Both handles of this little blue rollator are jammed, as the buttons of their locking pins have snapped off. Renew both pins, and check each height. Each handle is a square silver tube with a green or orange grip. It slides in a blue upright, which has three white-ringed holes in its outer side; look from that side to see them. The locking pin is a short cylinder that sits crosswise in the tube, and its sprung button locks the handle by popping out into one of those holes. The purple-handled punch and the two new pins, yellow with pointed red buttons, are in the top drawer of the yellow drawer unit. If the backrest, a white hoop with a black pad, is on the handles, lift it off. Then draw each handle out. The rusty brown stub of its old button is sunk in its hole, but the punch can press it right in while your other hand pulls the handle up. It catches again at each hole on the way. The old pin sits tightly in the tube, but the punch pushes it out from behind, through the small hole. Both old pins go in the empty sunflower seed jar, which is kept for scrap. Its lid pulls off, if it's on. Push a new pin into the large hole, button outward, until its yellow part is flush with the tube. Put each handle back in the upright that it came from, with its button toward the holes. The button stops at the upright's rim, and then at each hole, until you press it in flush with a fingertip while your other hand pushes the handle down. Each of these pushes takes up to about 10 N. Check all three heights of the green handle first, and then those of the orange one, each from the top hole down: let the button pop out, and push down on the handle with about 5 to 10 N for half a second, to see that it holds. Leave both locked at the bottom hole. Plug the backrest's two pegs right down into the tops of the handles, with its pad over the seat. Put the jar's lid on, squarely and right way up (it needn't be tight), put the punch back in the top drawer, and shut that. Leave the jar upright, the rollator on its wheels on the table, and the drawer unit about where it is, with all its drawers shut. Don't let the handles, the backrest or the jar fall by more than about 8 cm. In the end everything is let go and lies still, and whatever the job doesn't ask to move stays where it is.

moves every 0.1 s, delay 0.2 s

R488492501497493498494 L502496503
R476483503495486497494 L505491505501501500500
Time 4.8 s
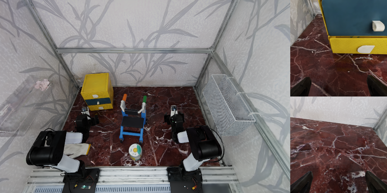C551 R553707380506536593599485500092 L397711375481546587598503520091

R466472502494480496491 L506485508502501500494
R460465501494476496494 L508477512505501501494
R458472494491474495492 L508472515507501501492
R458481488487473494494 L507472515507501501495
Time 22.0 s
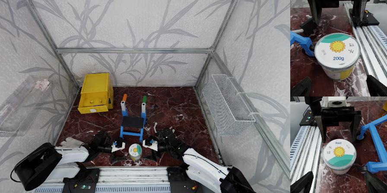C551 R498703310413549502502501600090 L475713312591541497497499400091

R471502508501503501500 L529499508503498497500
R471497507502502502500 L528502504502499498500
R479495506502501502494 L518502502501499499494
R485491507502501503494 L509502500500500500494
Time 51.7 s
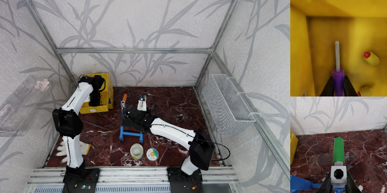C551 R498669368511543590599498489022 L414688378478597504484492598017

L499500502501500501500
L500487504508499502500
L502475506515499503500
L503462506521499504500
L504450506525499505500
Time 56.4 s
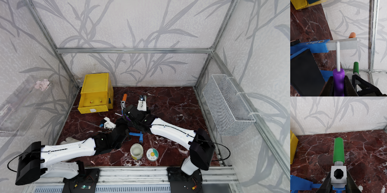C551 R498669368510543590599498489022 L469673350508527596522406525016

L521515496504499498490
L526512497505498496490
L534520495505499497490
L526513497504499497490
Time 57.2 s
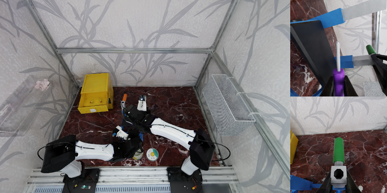C551 R498669368510543590599498489022 L485688345509521597526405518016

L545494508505497492490
L545490511505497491490
L543492517504496491490
L541498521503496492490
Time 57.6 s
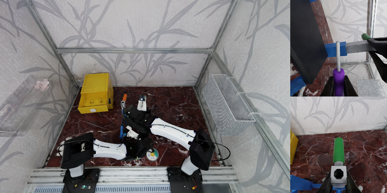C551 R498669368510543590599498489022 L501687347509515598519403513016

L537503523502496494490
L525504518501497496490
L515507521501497497490
L509509523500496498490
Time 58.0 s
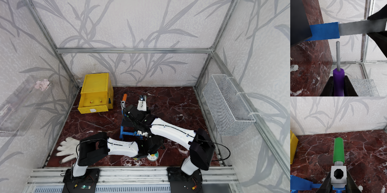C551 R498669368510543590599498489022 L515686351508511599510401510016

L509510524500496498490
L509511522500497498490
L507510517
L507508515
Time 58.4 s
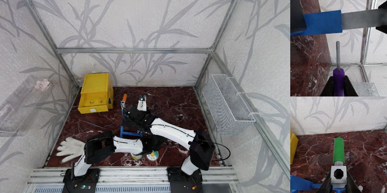C551 R498669368510543590599498489022 L518688356505510599508401510016

L506507515
L507506515499499498490
L507507515
L508509515
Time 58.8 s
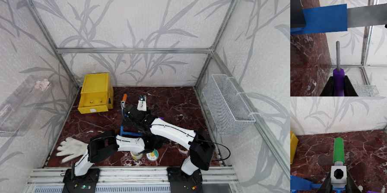C551 R498669368510543590599498490022 L519689359503510599507401510016

L506510512
L505511510
L504509508
L504508508
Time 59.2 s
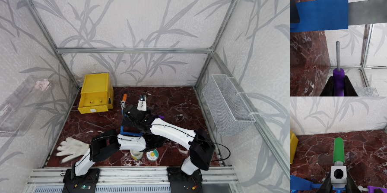C551 R498669368510543590599498490022 L520689361502509600505401509016

L504508508
L504507508
L503507506
L502505503
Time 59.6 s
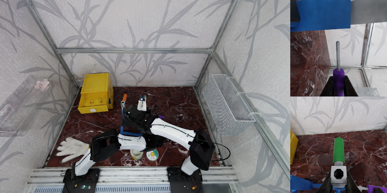C551 R498669368510543590599498490022 L520690362502510599506401510016

L502502501
hold
hold
hold
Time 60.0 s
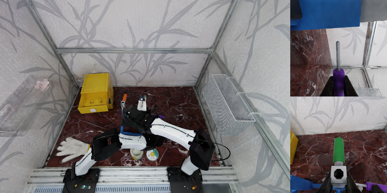C551 R498669368510543590599498490022 L521691363503511599506401511016

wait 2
L496500499501499499490
L493499499
L490500498
L487501498
L488498498
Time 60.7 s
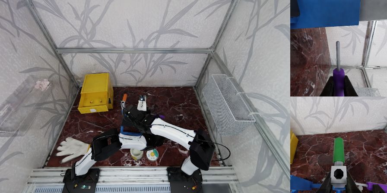C551 R498669368510543590599498490022 L521691363503511599505401511016

L488493500
L488489501
L487488502
L487485502
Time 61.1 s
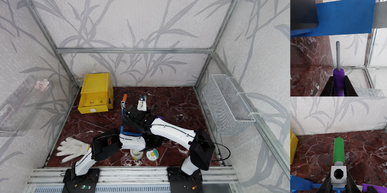C551 R498669368510543590599498490022 L519695363502512599507401511016

L489482501
L492482500
L494483499
L495483499
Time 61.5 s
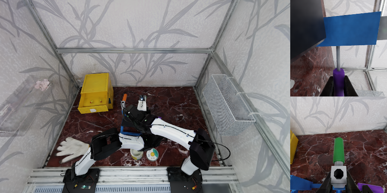C551 R498669368510543590599498490022 L516696364502512599507401512016

L495483499
L495483499
L495483499
L496484500502498498490
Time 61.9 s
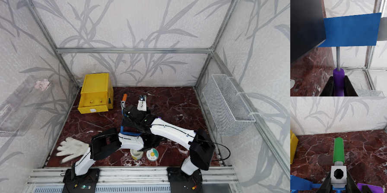C551 R498669368510543590599498490022 L516696363503512599507401512016

L496484501502497498490
L496484501502497498490
L496485501502497498490
L496485501502497498490
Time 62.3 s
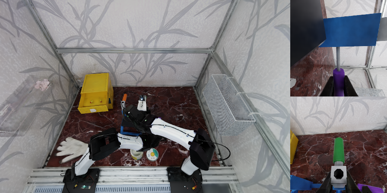C551 R498669368510543590599498490022 L516696363505513599508401513016

L497485501502497497490
L497486501502497497490
L497486501502497497490
L497487501503497497490
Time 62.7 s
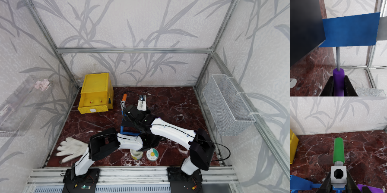C551 R498669368510543590599498490022 L516696363505513599509401513016

L497487501503497497490
L498487501503497497490
L498488501502497497490
L498488501502497497490
L498488501502498497490
L498489501502498497490
R501502499 L498490501502498497490
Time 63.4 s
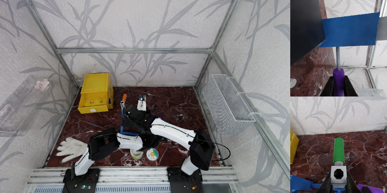C551 R498669368510543590600498490022 L515695363505513599509401513016

R502502499 L499490501502498498490
R502503499 L500491500502499498490
R502504500 L500492500
R502503499 L500492500
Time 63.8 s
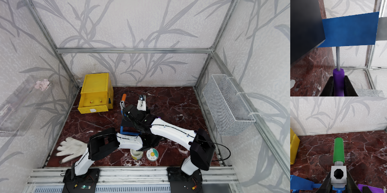C551 R497668368509543590600499491022 L515695363504513599508401513016

R502504500 L500493500
R502504500 L500493500
R502504499 L500493500
R502503499 L500494500
R502503499 L500494500
R502503500 L500494500
R502504500 L500494500
R502503500 L500495500
R502503500 L500495500
R501503500 L500495500
